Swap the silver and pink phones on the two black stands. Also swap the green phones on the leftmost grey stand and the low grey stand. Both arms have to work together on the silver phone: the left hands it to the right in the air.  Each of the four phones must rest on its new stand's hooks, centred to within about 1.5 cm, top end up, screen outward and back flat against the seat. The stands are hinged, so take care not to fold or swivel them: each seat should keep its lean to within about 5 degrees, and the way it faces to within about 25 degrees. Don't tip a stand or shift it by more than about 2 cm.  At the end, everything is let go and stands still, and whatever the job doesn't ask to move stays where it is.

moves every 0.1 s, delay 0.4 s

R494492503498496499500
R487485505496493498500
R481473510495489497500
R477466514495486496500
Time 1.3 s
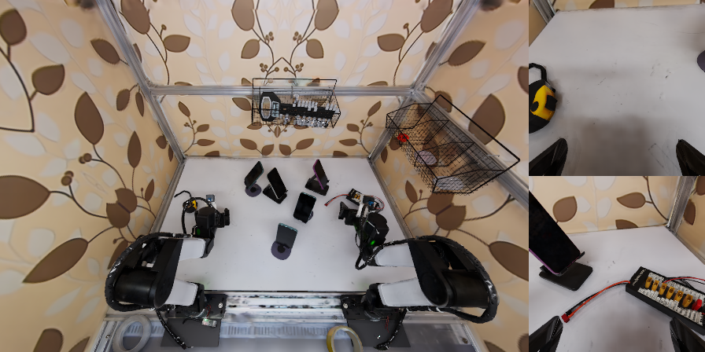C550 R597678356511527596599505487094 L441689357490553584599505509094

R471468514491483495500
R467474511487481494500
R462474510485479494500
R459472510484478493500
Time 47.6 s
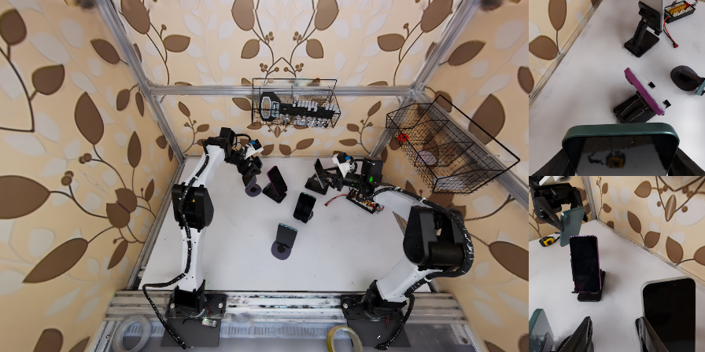C550 R558651376422526557561510578036 L495653390573565520533491406071

R489455469513527517500 L556439493493485474490
R493461472512527516500 L557437497494484473490
R497464475511526515500 L556431498496482473490
R500466476511526515500 L555424498497481472490
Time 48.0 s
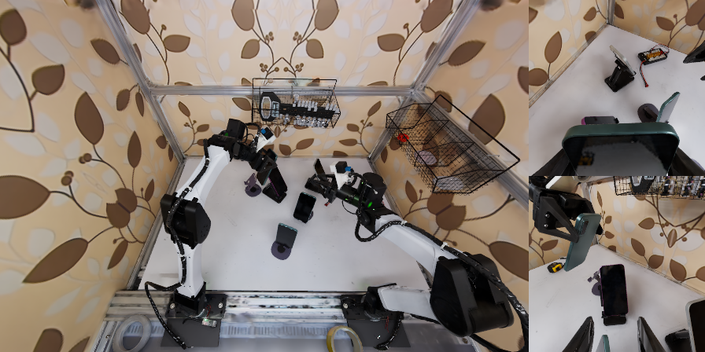C550 R545636358429509570571509570036 L512633381581553524541478411071

R505469481510524514500 L544426499500482474490
R509471485509523513500 L533430501502484477490
R515475494508520511500 L516439504505488482490
R518478500507516509500 L505446505508491486490
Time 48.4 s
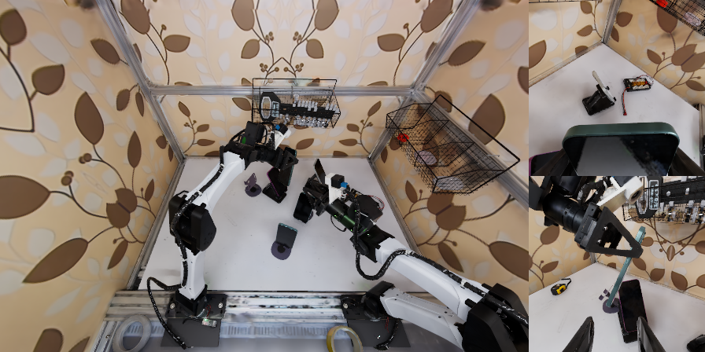C550 R536630346439497579579512561036 L531627379586543529547458423071

R520481504506513507500 L500450504510494488490
R517483503505509506500 L498454503511496490490
R513485501505507505500 L498455501512497491490
R511486500504506504500 L499456501512498491490
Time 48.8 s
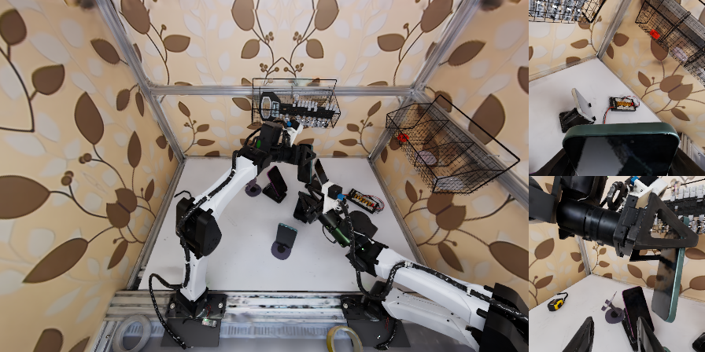C550 R534627341451490586585514551036 L541621378586536536551447432071

R509487500504505504500 L499458500512498492490
R506491499503503502500 L498461498510499493490
R502496499 L498466497509500494490
L499476498507500495490
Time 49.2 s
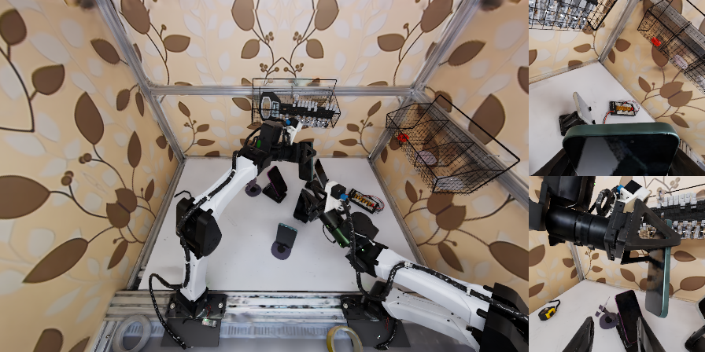C550 R536625342455487588587516547036 L541620379586534539551447432071

R498502499 L500489500504500498490
R498502499 L501502501
R498502500 L501510502
R498502500 L501511502497500502490
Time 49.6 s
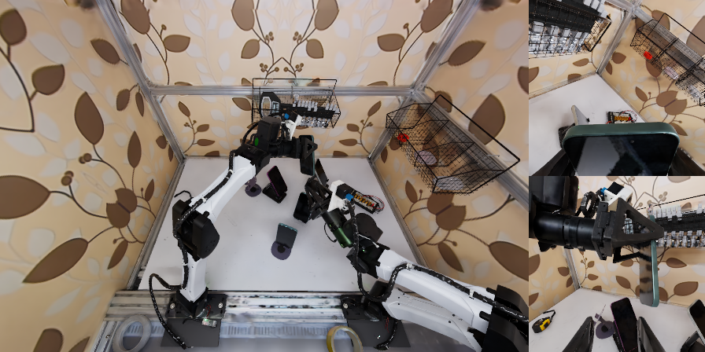C550 R538622342458483589588516544036 L540609379587525542549450428071

R499502500 L501511502497500502490
R499502500 L501511502497500502490
R499502500 L502510502497500502490
R499502500 L502510502497500501490
R499502500 L501509502
L501509502
R499502500 L502509502
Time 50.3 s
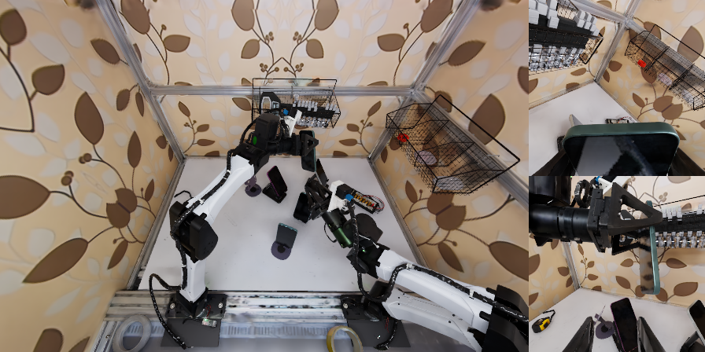C550 R538622342458483589588516544036 L540607379588523543548451427071

L502509502
L501508502
L500505501
hold
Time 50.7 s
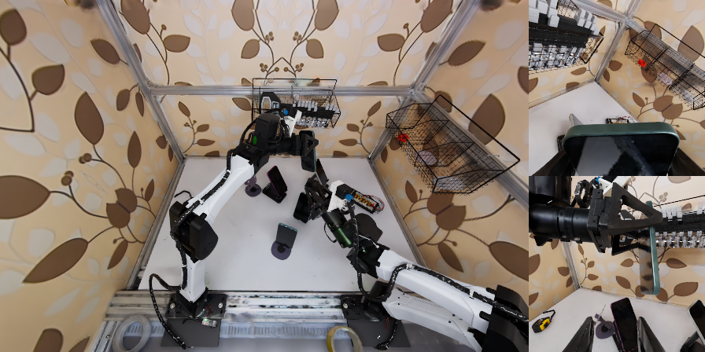C550 R538622342458483589588516544036 L540607379588523543548451428071

hold
hold
R509502507499499501500
R518504513
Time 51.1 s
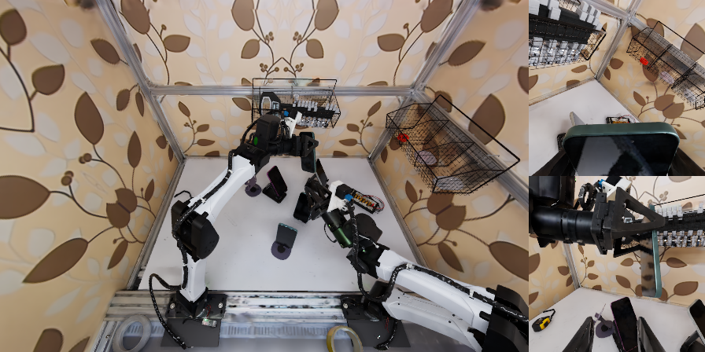C550 R538623342458484589588516544036 L540609379587524542549450428071

R526506518499498501500
R528506518499496502500
R515501518499494503500
R504498520499493503500
R490494521500493503500 L500498499
R484484522502494503500 L500498499
